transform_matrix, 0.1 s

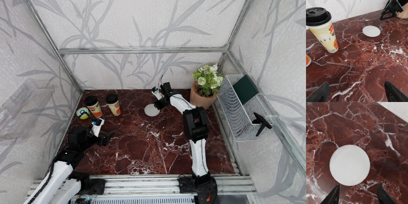R 508 -109 100, 44 36 -82, 63 -77 0, 58. L 261 207 171, 76 -43 -48, -50 -87 0, 86. Camera -124 -66 894, 63 0 -77, -2 -100 -1
right matrix: 0.638 0.634 0.437 0.508 0.523 -0.774 0.358 -0.109 0.565 0.000 -0.825 0.100; gripper: 0.058
left matrix: 0.421 -0.495 0.760 0.261 -0.239 -0.869 -0.434 0.207 0.875 0.001 -0.484 0.171; gripper: 0.086

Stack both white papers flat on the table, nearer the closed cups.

done
